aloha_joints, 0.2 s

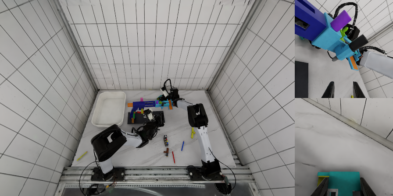R joints 14 149 111 4 -23 -13, 627 -76 29, 63 56 -53, 66 -75 -2, 42. L joints -54 102 41 55 -26 -51, 333 -36 179, 87 -48 -10, -25 -61 75, 22. Camera -120 61 893, 65 0 -76, 0 -100 0
[-0.935, 1.773, 0.708, 0.961, -0.450, -0.897, 0.23, 0.236, 2.604, 1.936, 0.069, -0.400, -0.224, 0.45]

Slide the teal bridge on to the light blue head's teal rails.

[-0.935, 1.773, 0.708, 0.961, -0.450, -0.897, 0.23, 0.235, 2.556, 1.939, 0.042, -0.409, -0.228, 0.00]
